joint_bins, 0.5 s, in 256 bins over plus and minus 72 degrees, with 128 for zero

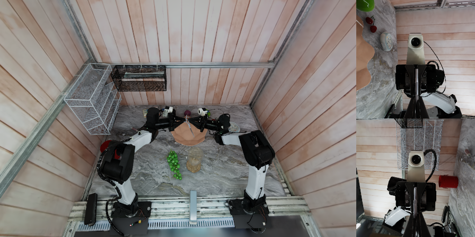R joints 18 116 61 70 -60 104, 411 -17 230, 20 97 13, 0 13 -99, 4. L joints -18 103 65 28 56 -79, 408 24 236, 26 -96 -11, 0 -11 99, 4. Camera -116 62 891, 63 -1 -77, -2 -100 0

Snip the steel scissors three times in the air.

130 120 117 125 144 123 0 125 119 115 136 112 124 0
